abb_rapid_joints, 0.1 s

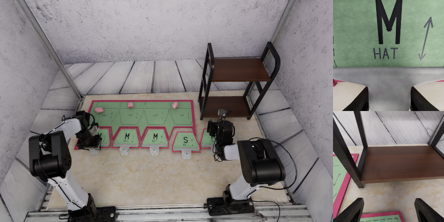R joints 0 90 23 45 9 2, 394 -333 91, 91 -17 -38, -17 -98 2, 73. L joints 7 108 69 -52 0 13, 326 350 22, -1 1 -100, -9 -100 0, 50. Camera -135 -36 892, 62 -2 -79, -7 -100 -3
T_ROB_R: MoveAbsJ [0.4,90.5,22.9,44.6,9.4,2.5], vmax, fine, tool0;
T_ROB_R: g_MoveTo 73.2;
T_ROB_L: MoveAbsJ [7.2,108.1,69.5,-52.0,0.0,12.9], vmax, fine, tool0;
T_ROB_L: g_MoveTo 50.2;

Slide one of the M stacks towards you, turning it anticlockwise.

T_ROB_R: MoveAbsJ [2.0,88.6,22.2,42.7,9.0,1.8], vmax, fine, tool0;
T_ROB_R: g_MoveTo 72.6;
T_ROB_L: MoveAbsJ [7.2,108.0,70.8,-53.8,-0.1,12.9], vmax, fine, tool0;
T_ROB_L: g_MoveTo 35.3;
